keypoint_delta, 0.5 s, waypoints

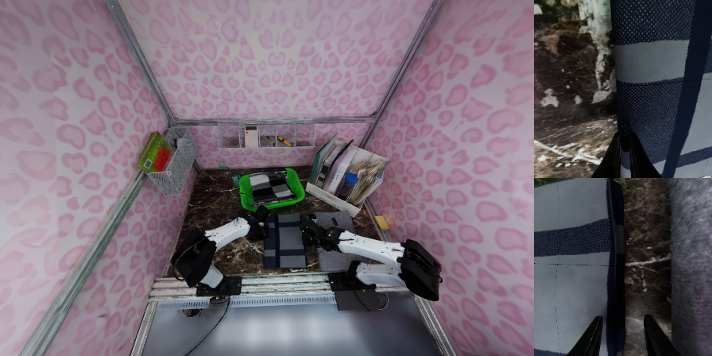R 184 851 306, -16 90 40, 98 18 0, 39. L -39 859 315, 25 96 9, 97 -25 -1, 9. Camera 898, -2 77 64, 100 2 0

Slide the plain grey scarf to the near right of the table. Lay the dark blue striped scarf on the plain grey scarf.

R498519499502498505493499504 L500500500492502500509498500
